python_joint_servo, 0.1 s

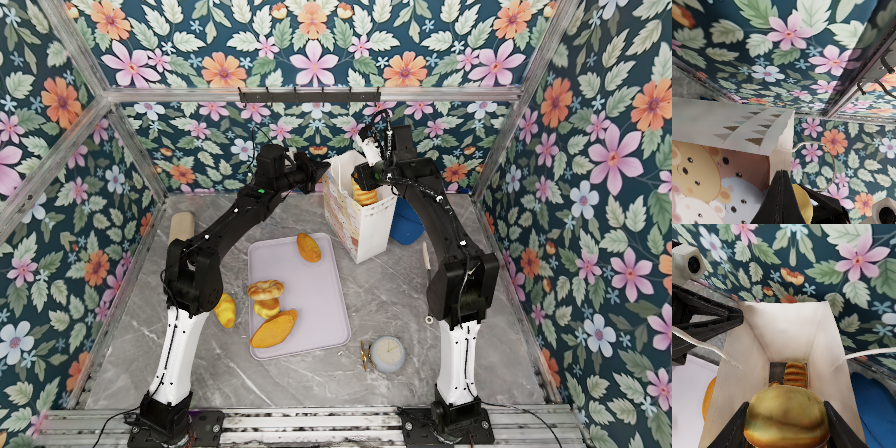R joints 13 119 125 -45 -15 -9, 548 -133 288, 67 42 -61, 51 -86 -4, 50. L joints -22 136 124 3 29 -85, 600 -32 273, 61 -77 -16, 9 -13 99, 0. Camera -124 -52 893, 63 -1 -77, -1 -100 0
right.servo_j([0.235, 2.079, 2.187, -0.777, -0.262, -0.163])
right.gripper.move(0.050)
left.servo_j([-0.389, 2.377, 2.171, 0.044, 0.499, -1.488])
left.gripper.move(0.000)

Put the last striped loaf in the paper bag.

right.servo_j([0.252, 2.138, 2.235, -0.816, -0.222, -0.199])
right.gripper.move(0.043)
left.servo_j([-0.387, 2.392, 2.179, 0.028, 0.492, -1.488])
